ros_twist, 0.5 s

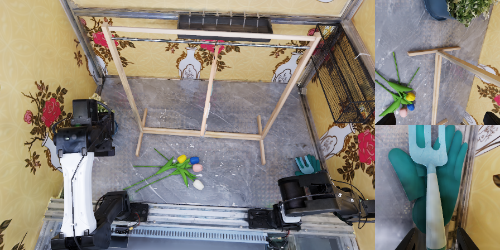R 111 -508 60, 60 -17 -78, 21 -91 36, 43. L 201 319 303, 54 -1 -84, 84 8 54, 92. Camera -175 40 981, 53 2 -85, 5 -100 1

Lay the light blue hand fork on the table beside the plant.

right_twist: {linear: {x: 0.001, y: -0.014, z: -0.031}, angular: {x: -0.01, y: -0.01, z: 0.03}}
right_gripper: {position: 0.043}
left_twist: {linear: {x: 0.000, y: 0.000, z: 0.000}, angular: {x: 0.00, y: 0.00, z: 0.00}}
left_gripper: {position: 0.092}
